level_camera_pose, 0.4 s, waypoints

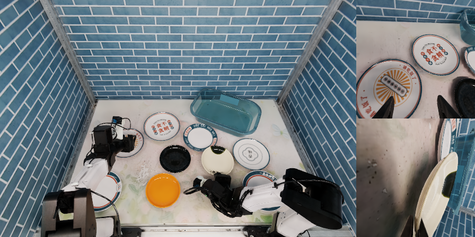R 184 842 370, 4 54 84, 6 -84 54, 4. L -223 734 502, 24 56 79, 97 -16 -18, 57. Camera 878, 0 77 64, 100 0 0
R546711342504554584506416554004 L444683375524556579597484482057

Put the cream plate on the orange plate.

R523688340465552578486415551000 L467682355575565515567429478056
